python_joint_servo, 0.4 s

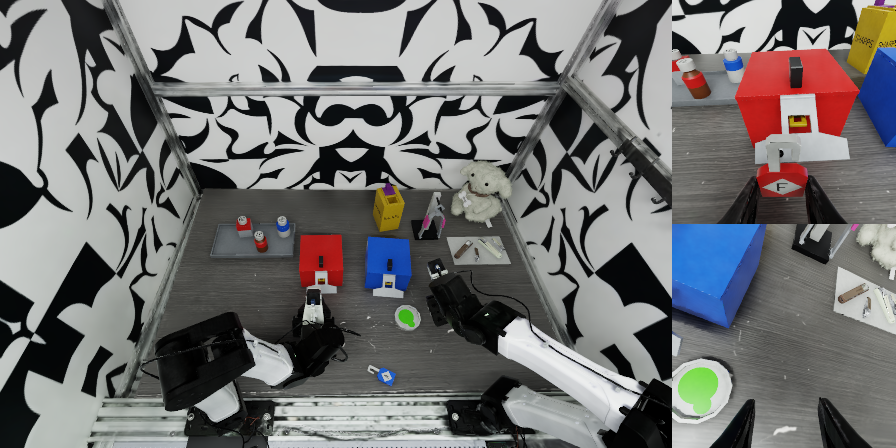R joints 35 59 36 -34 28 8, 257 -219 117, 67 -10 -74, 21 -92 32, 44. L joints -62 90 19 39 -59 -27, 261 116 75, 95 0 -30, -1 -100 -4, 31. Camera -128 72 892, 63 -1 -78, -1 -100 1
right.servo_j([0.605, 1.038, 0.635, -0.600, 0.486, 0.143])
right.gripper.move(0.044)
left.servo_j([-1.077, 1.577, 0.330, 0.674, -1.025, -0.478])
left.gripper.move(0.031)

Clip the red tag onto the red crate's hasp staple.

right.gripper.move(0.043)
left.servo_j([-1.065, 1.640, 0.318, 0.807, -1.052, -0.462])
left.gripper.move(0.026)
